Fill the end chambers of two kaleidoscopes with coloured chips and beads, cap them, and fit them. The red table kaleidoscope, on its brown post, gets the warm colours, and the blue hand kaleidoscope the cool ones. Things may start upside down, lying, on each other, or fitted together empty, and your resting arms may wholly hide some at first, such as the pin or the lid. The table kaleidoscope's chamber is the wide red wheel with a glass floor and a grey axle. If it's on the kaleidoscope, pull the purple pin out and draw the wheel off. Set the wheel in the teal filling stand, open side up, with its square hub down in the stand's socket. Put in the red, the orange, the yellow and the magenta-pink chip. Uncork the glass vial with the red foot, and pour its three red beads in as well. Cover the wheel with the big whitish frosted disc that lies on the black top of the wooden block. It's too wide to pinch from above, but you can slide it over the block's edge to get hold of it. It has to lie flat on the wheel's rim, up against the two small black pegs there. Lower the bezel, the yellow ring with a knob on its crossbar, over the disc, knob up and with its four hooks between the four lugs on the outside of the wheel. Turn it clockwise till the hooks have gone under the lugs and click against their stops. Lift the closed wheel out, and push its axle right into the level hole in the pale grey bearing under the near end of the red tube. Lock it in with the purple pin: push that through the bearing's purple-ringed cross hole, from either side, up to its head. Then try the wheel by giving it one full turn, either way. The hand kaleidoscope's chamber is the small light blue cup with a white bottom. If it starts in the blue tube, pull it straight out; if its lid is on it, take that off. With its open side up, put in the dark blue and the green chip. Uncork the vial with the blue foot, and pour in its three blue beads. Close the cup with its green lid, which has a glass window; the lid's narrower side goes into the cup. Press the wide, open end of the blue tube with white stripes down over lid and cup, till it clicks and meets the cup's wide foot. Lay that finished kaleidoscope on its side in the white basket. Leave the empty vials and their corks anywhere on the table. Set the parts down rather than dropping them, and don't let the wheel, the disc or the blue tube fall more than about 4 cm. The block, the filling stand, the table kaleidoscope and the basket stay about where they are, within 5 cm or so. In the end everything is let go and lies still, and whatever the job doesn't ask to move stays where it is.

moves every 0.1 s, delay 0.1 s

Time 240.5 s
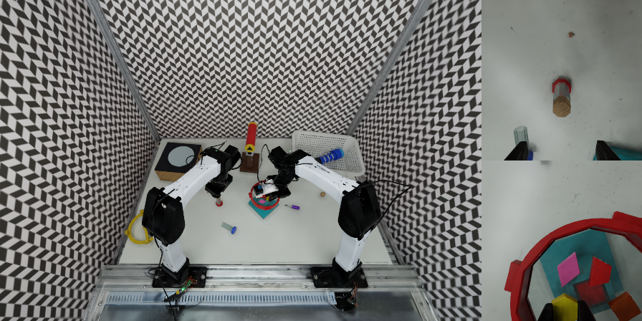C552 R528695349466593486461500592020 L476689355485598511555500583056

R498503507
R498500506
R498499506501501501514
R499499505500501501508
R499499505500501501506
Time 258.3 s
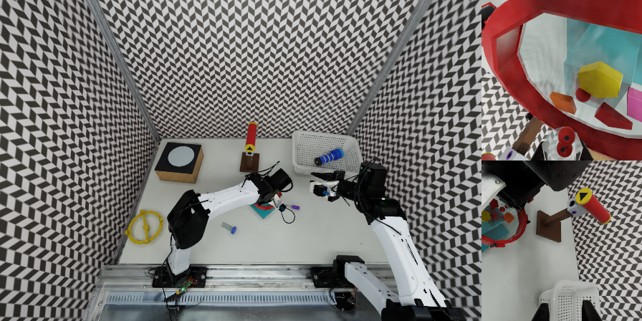C552 R564653350435542563509422562027 L520689362501578563431546444023

L495500500502500504490
L495501500501500503490
L495501500501500503490
L495501500
L496501500
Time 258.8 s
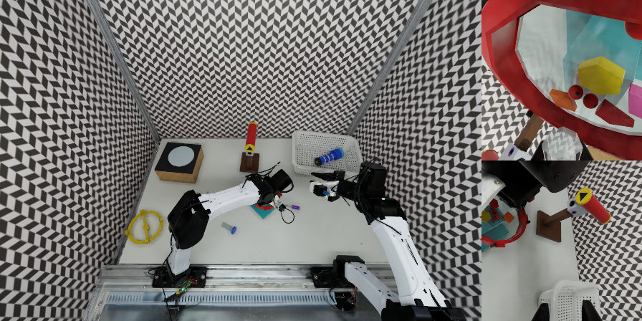C552 R564653350435542563509422562027 L520689362499577564430545445023

L497500500
L498500499
L499499499
hold
hold
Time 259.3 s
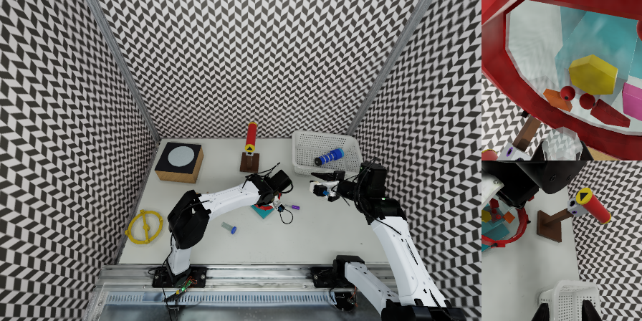C552 R564653350435542563509422562027 L519689362498577564429544445023

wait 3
L500496495492501494490
L500494490483502489490
L494479490480500484490
L487461493481497479490
L469453479486496484490
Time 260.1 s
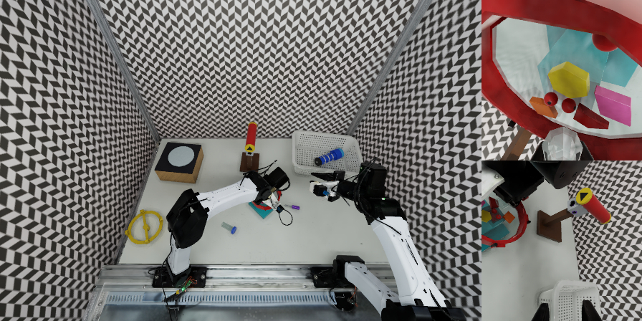C552 R564653350435542563509422562027 L517690360502585553431540439023

L455456461489496492490
L440471456488495502490
L430487461485492510490
L424500473482489516490
L418504482481486519490
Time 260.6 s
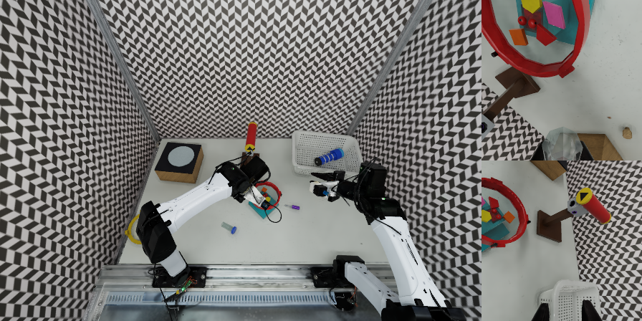C552 R564653350435542563509422562027 L495675351500591542439533428023

L422505488483486518490
L429501494486487516490
L449513503491490512490
L465526512494493508490
L485548519496497506490
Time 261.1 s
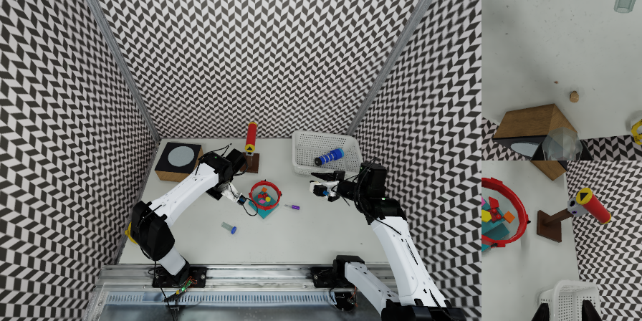C552 R564653350435542563509422562027 L472678351478594527449512415023

L497565525496499504490
L506574530497500502490
L508574532499500501490
L506565526500500500490
L504557518500500500490
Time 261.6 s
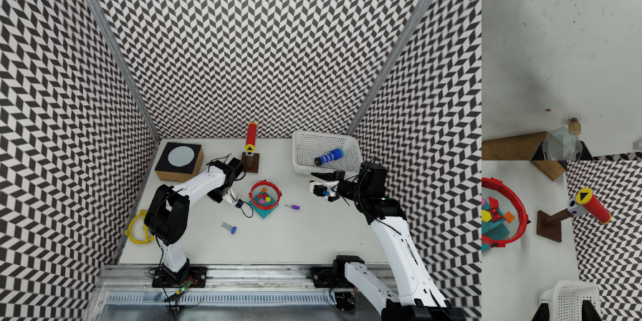C552 R564653350435542563509422562027 L470706359470594519451502413023

L501542509499500499490
L500531504499500500490
L499518502
L499511500
L498507499
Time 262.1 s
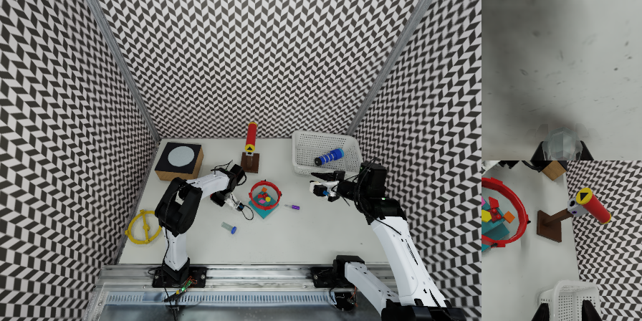C552 R564653350435542563509422562027 L470716361471594520451503413023

L497507497
L496507496497500501490
L496507496496500501490
L496506496497500501490
L497504497
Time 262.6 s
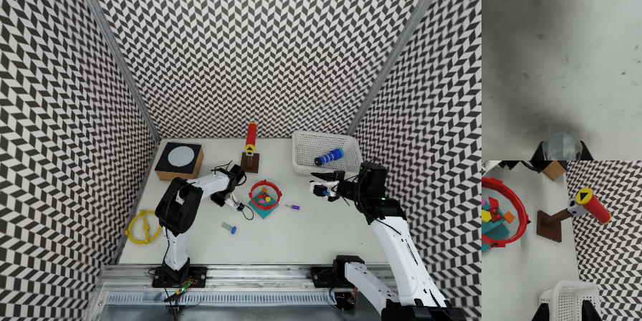C552 R564653350435542563509422562027 L470718361470594519451502413023

L499502497
hold
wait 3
L500500499499500500530
L500500499499500500530
L500500499499500500526
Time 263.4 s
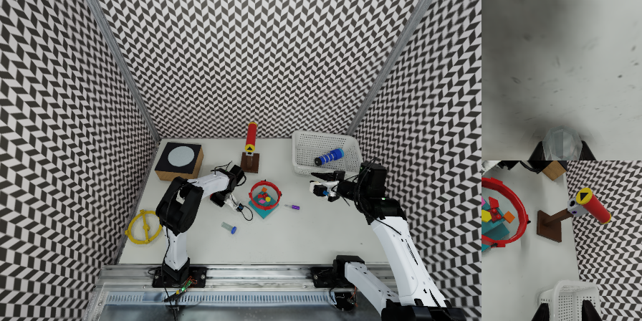C552 R564653350435542563509422562027 L469718361470594518451501413051

hold
hold
hold
hold
L500490497498500500500
L499481492496500501500
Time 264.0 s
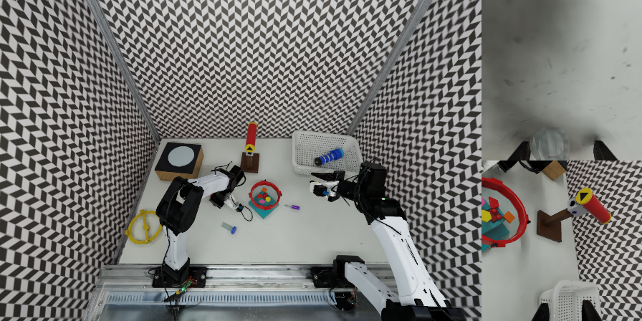C552 R564653350435542563509422562027 L469718360469594517451500413052

L498466499499495496500
L498453507504491491500
L487446517510479484500
L476443524514469479500
L469446527515462476506
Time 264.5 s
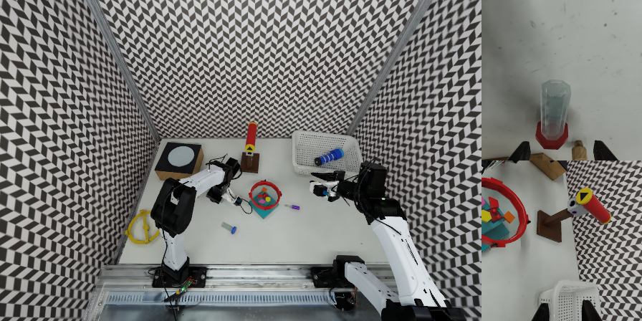C552 R564653350435542563509422562027 L464706363476596515465506406052

L469450528515460475506
L473453529515460474506
L475453530516460473500
L474453532518460472500
L473453534519460472500
